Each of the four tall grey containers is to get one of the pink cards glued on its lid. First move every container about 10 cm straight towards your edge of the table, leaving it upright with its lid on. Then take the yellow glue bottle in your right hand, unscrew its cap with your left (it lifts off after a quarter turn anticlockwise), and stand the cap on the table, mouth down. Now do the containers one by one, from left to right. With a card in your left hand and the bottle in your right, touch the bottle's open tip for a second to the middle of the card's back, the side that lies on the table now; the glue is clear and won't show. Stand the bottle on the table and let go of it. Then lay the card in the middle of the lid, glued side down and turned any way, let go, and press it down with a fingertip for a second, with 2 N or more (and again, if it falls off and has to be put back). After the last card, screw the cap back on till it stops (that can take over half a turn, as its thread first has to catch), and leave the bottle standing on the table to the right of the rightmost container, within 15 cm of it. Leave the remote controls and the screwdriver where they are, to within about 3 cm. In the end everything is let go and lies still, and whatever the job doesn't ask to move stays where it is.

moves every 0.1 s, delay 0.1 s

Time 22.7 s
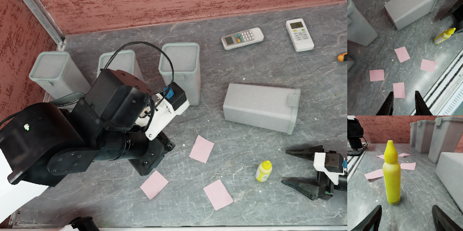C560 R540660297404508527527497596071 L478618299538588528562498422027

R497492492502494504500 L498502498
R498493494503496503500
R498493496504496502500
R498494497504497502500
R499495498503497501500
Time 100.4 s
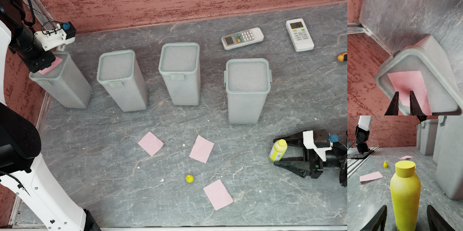C560 R538663308401505515515501599056 L390629368476593529554537425013

L511438487515498502500
L531443474516492501509
L549456462514486500509
L562479455509482499505
L563491457508479499500
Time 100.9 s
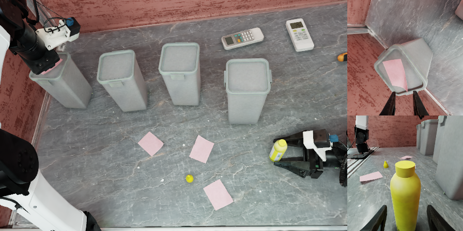C560 R538663308401505515515501599056 L406620357475591534558542430022

L556504457507476499500
L551512456506475500500
L547515456507475502500
L545516457508475503500
L544519459511475504500
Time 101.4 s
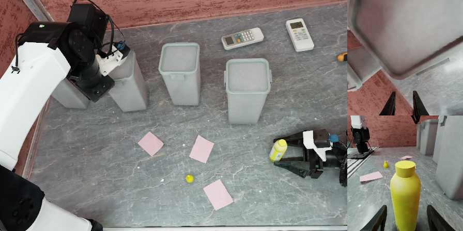C560 R538663308401505515515501599056 L434633339468592524569540439022

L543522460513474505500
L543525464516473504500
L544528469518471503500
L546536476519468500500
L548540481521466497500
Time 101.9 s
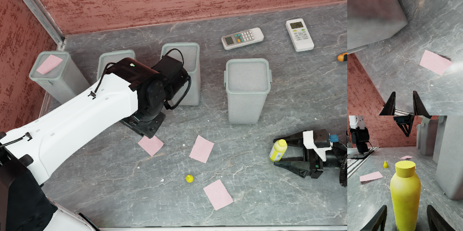C560 R538663308401505515515501599056 L457650323457588522577548459022

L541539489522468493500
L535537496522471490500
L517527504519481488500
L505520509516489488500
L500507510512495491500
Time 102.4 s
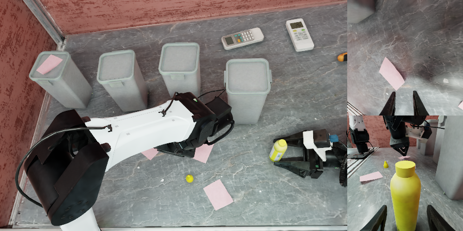C560 R538663308401505515515501599056 L468668318456586525587548488022

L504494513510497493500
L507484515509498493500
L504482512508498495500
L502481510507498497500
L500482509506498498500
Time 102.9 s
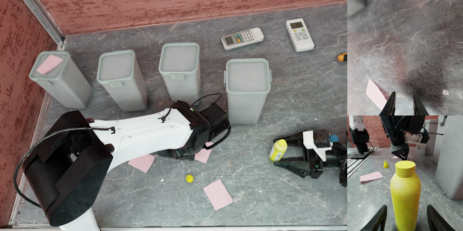C560 R538663308401505515515501599056 L469671319460587528590544491022

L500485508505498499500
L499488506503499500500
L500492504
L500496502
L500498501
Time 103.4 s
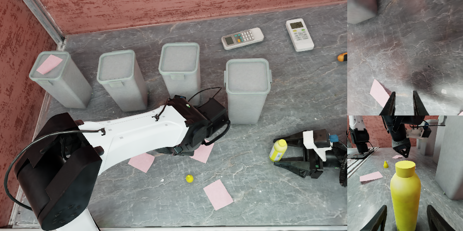C560 R538663308401505515515501599056 L469667321461587531590543495022

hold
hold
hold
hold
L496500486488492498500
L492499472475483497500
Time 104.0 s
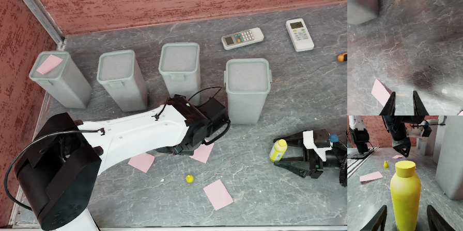C560 R538663308401505515515501599056 L469666321460587530590543495022

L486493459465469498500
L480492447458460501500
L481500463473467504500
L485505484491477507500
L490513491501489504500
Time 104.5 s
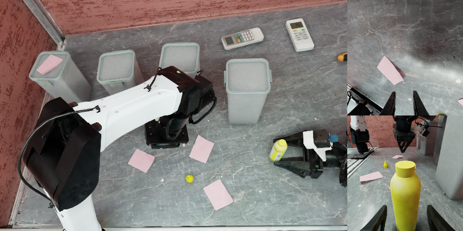C560 R538663308401505515515501599056 L463662316460591492589541518022

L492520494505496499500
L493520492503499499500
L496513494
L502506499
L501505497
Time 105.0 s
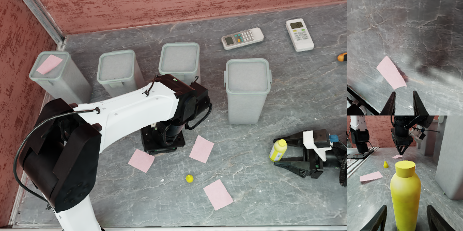C560 R538663308401505515515501599056 L462666316460592496589540523022

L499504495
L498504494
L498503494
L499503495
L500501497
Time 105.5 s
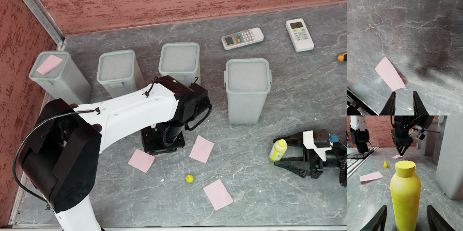C560 R538663308401505515515501599056 L461667315460592495589540523022

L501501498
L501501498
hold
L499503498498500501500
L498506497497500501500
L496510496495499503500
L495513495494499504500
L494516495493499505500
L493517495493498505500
